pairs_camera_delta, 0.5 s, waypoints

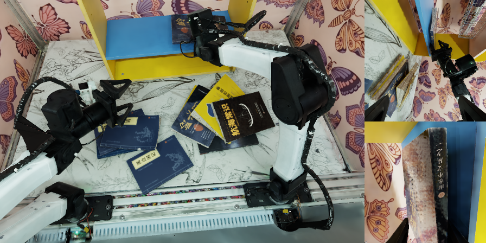R 77 -306 787, 6 -53 85, -3 84 53, 46. L -156 -76 634, 63 -54 56, 13 -63 -76, 93. Camera 710, 0 -49 -87

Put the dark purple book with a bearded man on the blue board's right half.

R: position x=+6 y=+3 z=-2 rotation rx=-1.0 ry=+0.6 rz=-0.7 grip=+1 | L: rotation rx=+0.0 ry=-0.1 rz=+0.1 grip=+1
